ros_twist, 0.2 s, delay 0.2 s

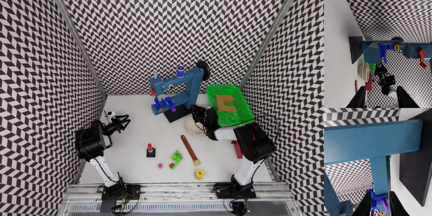R 464 -128 152, 90 39 -21, -22 -2 -98, 31. L 385 298 154, 60 -80 0, -1 0 100, 44. Camera -120 72 884, 63 1 -78, -1 -100 -2

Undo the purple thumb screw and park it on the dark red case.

right_twist: {linear: {x: -0.037, y: 0.120, z: -0.031}, angular: {x: 0.03, y: -0.19, z: 0.09}}
right_gripper: {position: 0.030}
left_twist: {linear: {x: 0.000, y: 0.000, z: 0.000}, angular: {x: 0.00, y: 0.00, z: 0.00}}
left_gripper: {position: 0.045}
